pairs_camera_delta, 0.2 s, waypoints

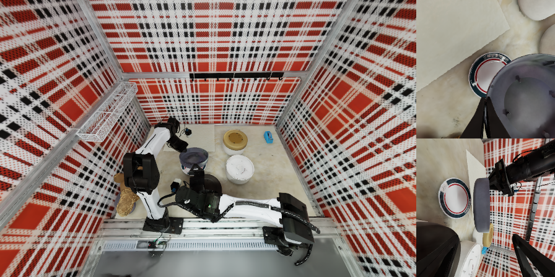R -62 172 632, -15 -50 85, 3 -87 -50, 88. L -148 77 795, 32 52 80, 80 31 -52, 4. Camera 796, -1 -64 -77

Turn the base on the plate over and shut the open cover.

R: position x=+1 y=-1 z=-2 rotation rx=+0.2 ry=-0.1 rz=-0.1 grip=+1 | L: position x=+1 y=-9 z=-13 rotation rx=+1.5 ry=-0.2 rz=-0.3 grip=-4
